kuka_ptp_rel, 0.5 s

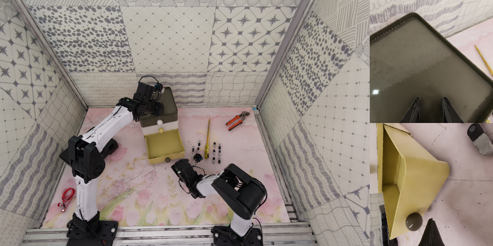R joints 48 101 33 32 15 85, 305 -31 40, 71 40 -58, -36 -51 -78, 0. L joints -25 121 116 -39 -1 0, 529 69 222, 65 -29 -70, -40 -92 0, 31. Camera -91 -79 908, 61 2 -79, 4 -100 1

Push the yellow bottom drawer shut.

R: PTP_REL {A1 0.03, A2 0.07, A3 0.20, A4 -0.28, A5 0.13, A6 0.15}
L: PTP_REL {A1 0.00, A2 0.29, A3 0.05, A4 -0.44, A5 -0.12, A6 0.17}
L: GRIP(31.8)
